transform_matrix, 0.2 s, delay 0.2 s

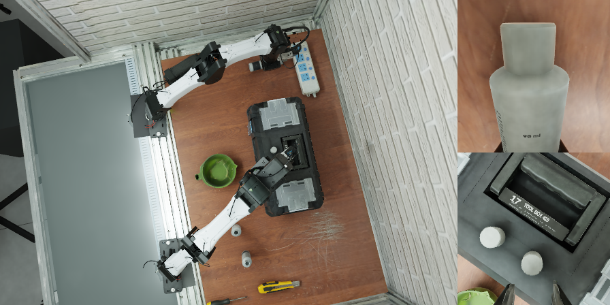R 415 11 228, 37 29 -88, 60 -80 0, 33. L 472 456 30, -4 9 -100, 13 -99 -10, 34. Camera 260 -65 1332, 1 13 -99, 99 -12 -1
right matrix: 0.703 0.605 0.374 0.415 0.533 -0.796 0.286 0.011 0.471 -0.002 -0.882 0.228; gripper: 0.033
left matrix: 0.991 0.130 -0.039 0.472 0.133 -0.987 0.092 0.456 -0.027 -0.096 -0.995 0.030; gripper: 0.034

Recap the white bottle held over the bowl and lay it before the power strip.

left matrix: 0.992 0.128 -0.019 0.483 0.129 -0.986 0.102 0.458 -0.006 -0.103 -0.995 0.020; gripper: 0.000
